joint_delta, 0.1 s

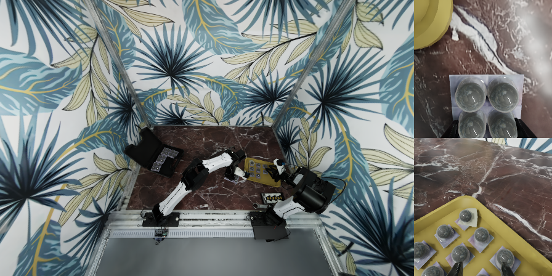R joints -45 91 32 -9 -64 -65, 291 -381 73, 74 51 -43, 57 -82 -1, 34. L joints -56 141 119 -61 11 58, 255 -131 20, -11 -20 -97, -91 42 2, 50. Camera -103 63 900, 62 -2 -78, -1 -100 2

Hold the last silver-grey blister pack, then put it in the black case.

R500500500500500500501 L500500500500500500494
